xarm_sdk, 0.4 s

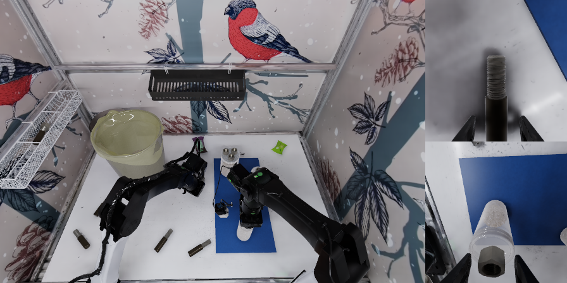R 220 -157 146, -2 -1 -100, 100 -4 -2, 49. L 416 42 15, 29 -17 -94, -50 -87 0, 48. Camera -83 -33 894, 67 0 -75, 0 -100 0
right.set_servo_cartesian([219.7, -157.3, 145.8, -179.0, 0.4, 87.7])
right.set_gripper_position(445)
left.set_servo_cartesian([415.8, 42.2, 15.3, 179.9, -19.7, -29.8])
left.set_gripper_position(433)

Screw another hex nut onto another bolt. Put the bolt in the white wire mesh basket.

right.set_servo_cartesian([219.6, -157.5, 145.3, -178.9, 0.5, 87.8])
right.set_gripper_position(417)
left.set_servo_cartesian([413.5, 43.2, 12.5, 180.1, -19.0, -29.8])
left.set_gripper_position(397)
